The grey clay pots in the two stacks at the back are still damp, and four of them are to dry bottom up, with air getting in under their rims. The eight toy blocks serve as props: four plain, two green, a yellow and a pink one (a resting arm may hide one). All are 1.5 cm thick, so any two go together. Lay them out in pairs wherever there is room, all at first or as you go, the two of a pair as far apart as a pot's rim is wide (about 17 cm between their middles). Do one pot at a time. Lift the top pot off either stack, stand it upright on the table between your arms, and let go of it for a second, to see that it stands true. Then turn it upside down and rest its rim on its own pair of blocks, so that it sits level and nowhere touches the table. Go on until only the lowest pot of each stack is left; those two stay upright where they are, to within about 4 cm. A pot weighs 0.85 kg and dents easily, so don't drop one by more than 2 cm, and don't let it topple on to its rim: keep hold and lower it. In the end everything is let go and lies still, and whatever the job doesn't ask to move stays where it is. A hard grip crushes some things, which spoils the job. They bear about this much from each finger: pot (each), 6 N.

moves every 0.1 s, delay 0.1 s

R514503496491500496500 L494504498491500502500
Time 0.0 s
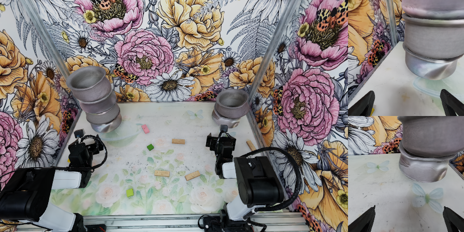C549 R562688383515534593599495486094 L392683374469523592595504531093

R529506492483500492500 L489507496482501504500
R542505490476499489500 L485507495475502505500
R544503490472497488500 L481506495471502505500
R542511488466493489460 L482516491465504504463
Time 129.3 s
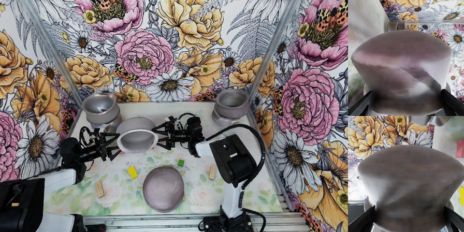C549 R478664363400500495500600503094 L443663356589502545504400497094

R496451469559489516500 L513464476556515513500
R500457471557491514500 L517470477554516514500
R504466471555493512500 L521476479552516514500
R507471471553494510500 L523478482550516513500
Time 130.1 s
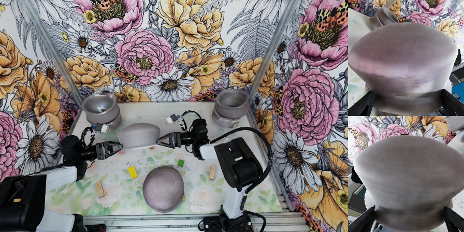C549 R484662355401501485491578561094 L449662349597501523515421440094

R498482474542489506500 L512489481539510510500
R495484473538487505500 L509489481536509509500
R493487474534485504500 L506488481533508508500
R491487476531485504500 L504487482531508507500
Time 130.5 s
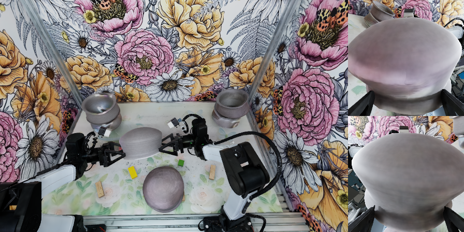C549 R486665350402507482490563577094 L450665344598507517517436425094

R488484478530484504500 L501486482530508507500
R486483476529483505500 L499486482530508506500
R482483476529482505500 L496485481530507506500
R479487475528482505500 L494486480529506507500
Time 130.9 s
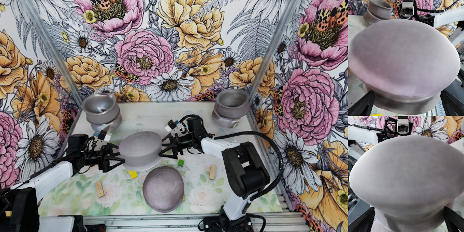C549 R485667348404516476487549586094 L449667341598514515520448417094

R473493475527480504500 L489490479528504509500
R468496475526479503500 L486493479528503511500
R459497477527477502500 L480498478526501513500
R454497477527477502500 L478502478524499514500
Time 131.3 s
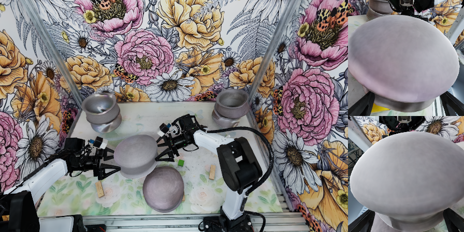C549 R479671346409527468478534592094 L443671335595524519527463411094

R448498477526476502500 L475503479522497515500
R445498476525475502500 L474505478520496516500
R440497474522475502500 L473510478517494516500
R438495472521476502500 L473512478514494515500
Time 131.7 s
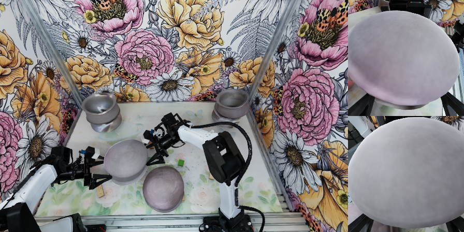C549 R467678344420544460463516592094 L432676330586540531541481411094

R438491470518477504500 L475511481512493513500
R438487468516478506500 L478508485510493511500
R445480468512481510500 L486500492510494506500
R451474466507483512500 L492493498510496501500
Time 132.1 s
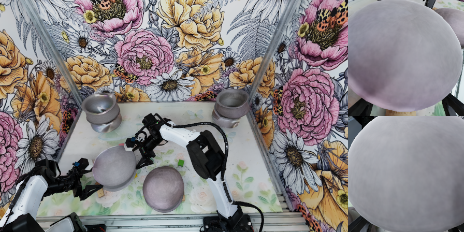C549 R453685343431558457451505587095 L420683324572556542554494416094

R462469467503485513500 L502488502510499496500
R468466468501486514500 L507486504509500493500
R473465467499487515500 L510484505509501492500
R474465467499488515500 L511484505509501492500
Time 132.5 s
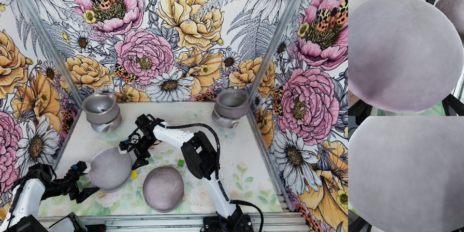C549 R449687343434562458448502585095 L417685322567560545557498418094

R474465467499488515500 L511484505509501492500
R474465467499488515500 L511484505509501492500
R474465467499488515500 L511484505509501492500
R474465467499488515500 L511484505509501492500
R475467465496488514500 L511487505508501491500
R477470464494488512500 L511491504507501490500
R478473463491489511500 L510497504505501489500
R478475464490489510500 L508501504504501489500
R476477467491490512500 L507503506505501490500
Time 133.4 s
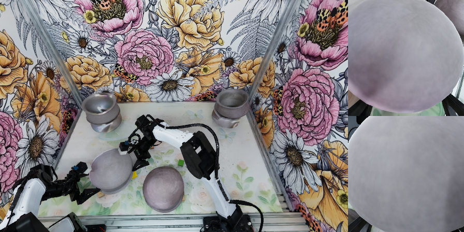C549 R449689342436563456448506585095 L418687321568559542557493418094

R474477471493490514500 L506504506506500491500
R473478473495490516500 L506506507507500492500
R472481475496490517500 L506507508508499492500
R473485475497490517500 L507506507508500493500
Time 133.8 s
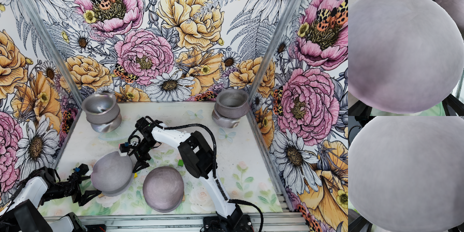C549 R449692342437563455449510585095 L417693321570559540556488418094

R474489474497490516500 L507505507508499493500
R477491473496491513500 L508503505506500494500
R479492473496491511500 L508501503505500494500
R482493473496492508500 L507498501503500495500
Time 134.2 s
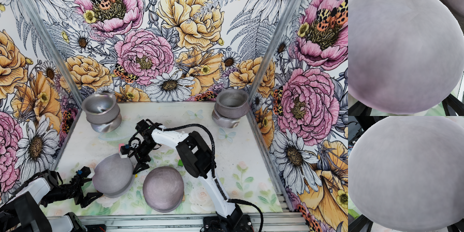C549 R449697342437563455448510585095 L417699321570559539556488418094

R485496474496492505500 L507498498502501496500
R486498474496493504500 L506499498501501497500
R486499474496493503500 L506500497
R486495474496493504500 L506500497
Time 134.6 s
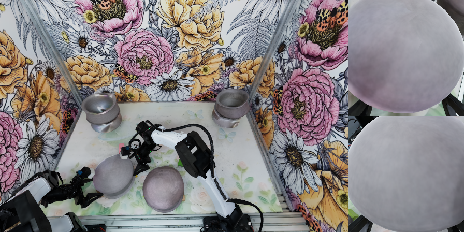C549 R449699341438564454449512585094 L417700321570559539556488418094

R485490475497492506500 L506499497
R485490476497492506500 L507499497
R485490476497492506500 L507499497
R485490476497492506500 L507499497
R485489475497492506500 L506499497
R486490476497493506500 L506499497
R486490476497493506500 L506498497
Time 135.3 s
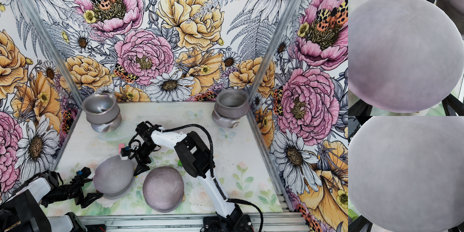C549 R449700341439564454449513585094 L417700321570559539556488418094

R486490476497493506500 L506498497
R486490476497493506500 L506498497
R486490477497493506500 L506498496499501498500
R487491479497493506500 L505498495
R489493481498494505500 L504498495498501499500
R491494484498494504500 L503498494
R493495486499495504500 L502498494497501500500
R495497489499496503500 L501499493497501501500
R496497489499496502500 L500499493497501501500
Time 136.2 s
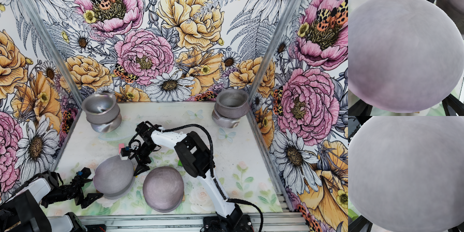C549 R449700341439564454449512585094 L417700321570559540556489418094

R497498490499496502500 L499500494497501502500
R503491494499496502500 L496497491497501501500
R510485499499496502500 L492494488497501501500
R513474501499497502500 L489490487497501502500
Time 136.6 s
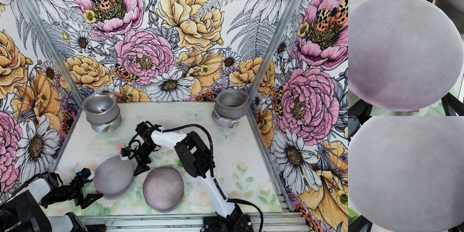C549 R450700341439564454448512585094 L417700319571559540556489418094

R516463504498498502500 L487487490497502503500
R519459506495505498500 L488485490497503503500
R521456508492511495500 L490483489496503503500
R529463512486521489500 L492481491495504504500
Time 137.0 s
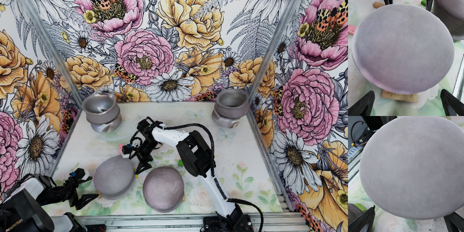C549 R452695341440563451448515584094 L414695318570558542557490418094

R534470517481530485500 L495479494494505505500
R539481519476536481500 L495479502494506507500
R541489519473539479500 L495479508493507509500
R539492521473541479500 L495482517491509512500
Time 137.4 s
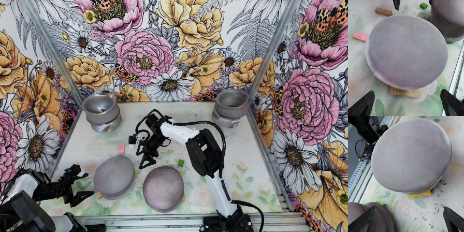C549 R461689345437563455474537589094 L412688320570560539553493416094

R538493522474541479500 L493484523490508515500
R538492524474542480500 L491487530490508517500
R538492525475542480500 L487490534491506519500
R539493525475543481500 L484491539493506522500
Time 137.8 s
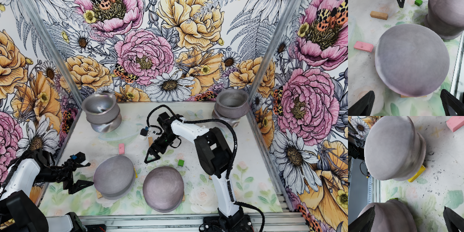C549 R472689350434563461517564575094 L413681329568568528542495409094

R540494525475542481500 L482491541494505524500
R540495524474543482500 L482490542496505524473
R540495525474543482500 L481489542497504525473
R541496523473543483500 L481489541498504525486
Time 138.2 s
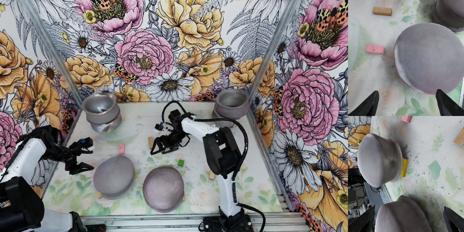C549 R482689356431565469553575540094 L412676342558579519532500405075

R541496523473543484500 L481488540499503525500
R542496521473543485500 L481488540500503525500
R542496521473543485500 L480488540501502525500
R542496520473544486500 L480487541502502524500
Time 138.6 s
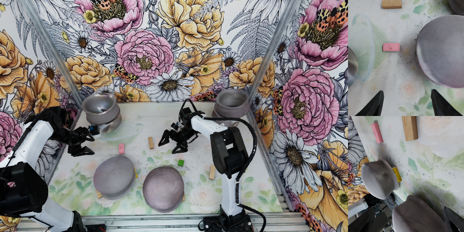C549 R493689363429567478570571492094 L410672356544588517523507403067

R542496520472544487500 L479486541504501524500
R543497519472544488500 L479485542505500524500
R543497520472544489500 L480484542506500524500
R543497519472544489500 L480483543508500523500
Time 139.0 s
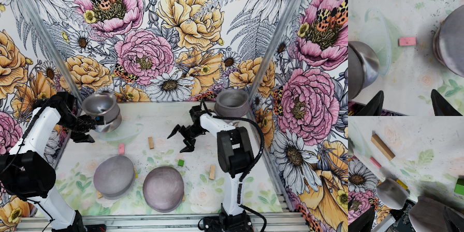C549 R504690369429569487563555445094 L408667370529594519515515402067

R543496518472545490500 L480483544509499523500
R543495517471545491500 L479482544510499522500
R543495517472545491500 L479481546511499522500
R544494518472546492500 L479481546512498521500
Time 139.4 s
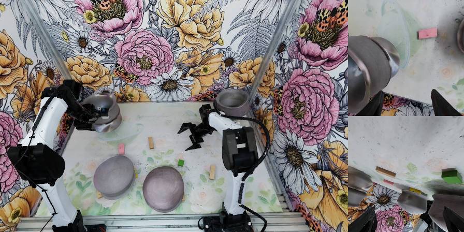C549 R515691374430571496535529411094 L407663383515595526509525404067

R544493519472546492500 L479481545512498521500
R533493515481534493500 L482485531509497517500
R523494509489521494500 L484489518506497513500
R514496504494511495500 L486493506503496509500
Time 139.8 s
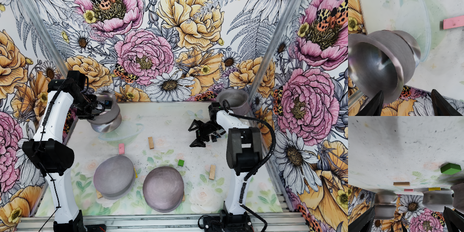C549 R525690379432573504499504400094 L405659395504594535503535406067

R511496502498507495500 L487492505504496508500
R511496502499505495500 L488492507505496507500
R511496502500504495500 L488492508505496507500
R509496502501502495500 L490492508505496506500
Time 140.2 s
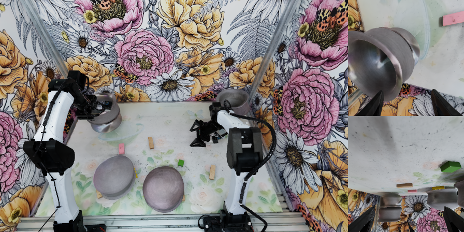C549 R526691379433574504493499400094 L404659395501594534503534406067

R506495502502501497500 L492492507504497505500
R505494502 L495493506504498503500
R503495501 L498496504503499501500
R502498501 L500501502
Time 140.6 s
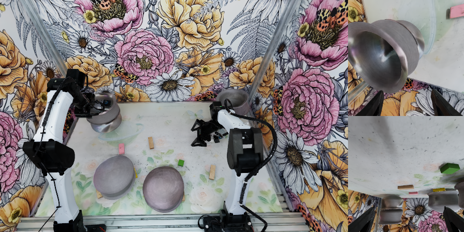C549 R527690379436577505492500400094 L401657396496593537503538407067

L501502500
L501502498
L501502498
L501501498
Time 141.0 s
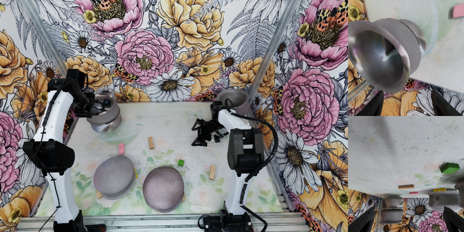C549 R527689379436577506492501400094 L401658397496593538503538407067

L501498499
L501497499
L501497499
L501497499
L501497499
L501497499
L501497499
L501497499
L501497499
L501498499
L501510503499500497500
L501522508497500494500
L500532512496500494500
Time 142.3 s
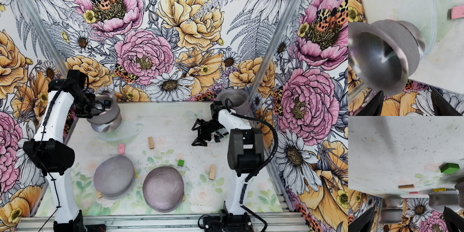C549 R528689379436577506492501400094 L402659397497593537503537407067

L501540516496500495500
L498550517496499497500
L496555517495499498500
L494553517497499499500
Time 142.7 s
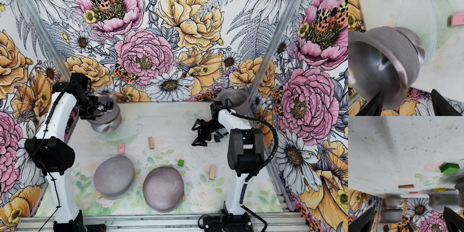C549 R527689379436577506492501400094 L404666399502594535503535406067

L494546519
L494543517
L494538516
L494532514
